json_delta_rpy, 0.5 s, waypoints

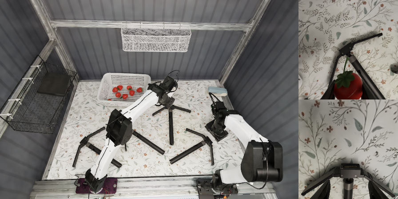R 253 -330 85, 7 -15 -99, -88 -48 1, 58. L 436 -69 145, 37 -33 -87, -62 -78 3, 36. Camera -122 60 912, 60 -2 -80, 0 -100 2

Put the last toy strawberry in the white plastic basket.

{"right": {"position": {"x": 0.0, "y": 0.1, "z": 0.1}}, "left": {"position": {"x": 55.8, "y": 130.9, "z": 45.3}, "rotation": {"roll": -6.1, "pitch": 7.2, "yaw": 19.3}, "grip": 0.33}}
